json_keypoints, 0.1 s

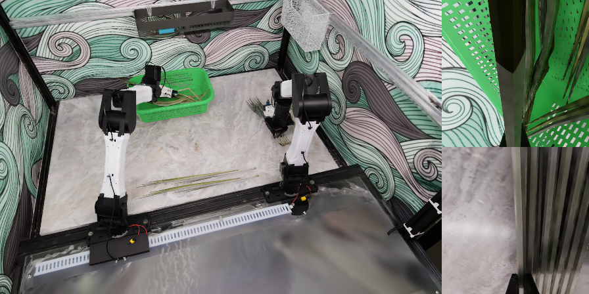R 254 -349 24, 3 1 -100, 10 -99 -1, 6. L 612 130 102, 85 12 -51, -51 36 -78, 2. Camera -509 94 929, 63 -17 -75, -26 -97 0
{"right": {"points": [250.3, -350.3, 144.1, 252.3, -336.3, 24.3, 254.9, -361.9, 24.1]}, "left": {"points": [509.6, 115.1, 162.7, 606.4, 133.9, 93.4, 617.7, 125.9, 110.6]}}

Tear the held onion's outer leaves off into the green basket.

{"right": {"points": [249.0, -350.2, 143.9, 249.3, -337.8, 23.9, 251.6, -361.0, 23.8]}, "left": {"points": [509.7, 115.1, 162.8, 607.0, 133.5, 94.3, 617.3, 126.3, 109.9]}}
